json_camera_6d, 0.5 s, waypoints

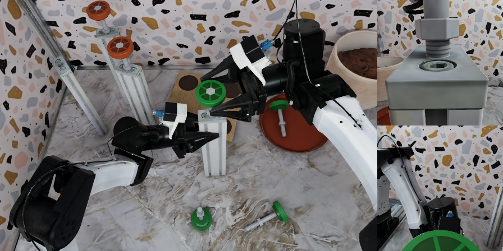R 45 -59 583, -97 23 0, -20 -83 51, 71. L 55 8 696, 97 -14 -19, 2 86 -51, 30. Camera 853, -8 -51 -85
{"right": {"position": [0.045, -0.059, 0.583], "rotation": [-0.116, -0.500, -0.858, -0.200, -0.834, 0.513], "gripper": 0.071}, "left": {"position": [0.055, 0.008, 0.696], "rotation": [-0.236, -0.494, -0.837, 0.023, 0.858, -0.513], "gripper": 0.030}}

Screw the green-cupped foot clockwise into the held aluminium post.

{"right": {"position": [0.045, -0.059, 0.583], "rotation": [-0.118, -0.500, -0.858, -0.199, -0.835, 0.514], "gripper": 0.017}, "left": {"position": [0.055, 0.008, 0.696], "rotation": [-0.235, -0.494, -0.837, 0.022, 0.858, -0.513], "gripper": 0.000}}
